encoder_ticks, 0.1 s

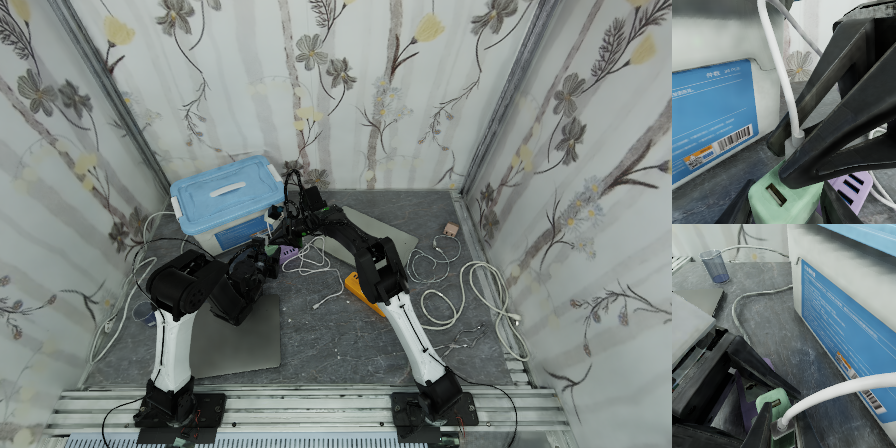R joints 30 150 131 -31 -55 -42, 452 129 93, -12 89 -44, 99 11 -5, 14. L joints -24 124 36 78 -11 -1, 444 137 54, 95 -24 -18, -24 -97 -1, 43. Camera -127 -68 887, 63 0 -78, 0 -100 0
2393,3757,3539,1697,1424,1565,14,1779,3454,2457,2932,1918,2034,43

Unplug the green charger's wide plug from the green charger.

2393,3752,3541,1707,1413,1542,0,1777,3466,2449,2896,1916,2033,0
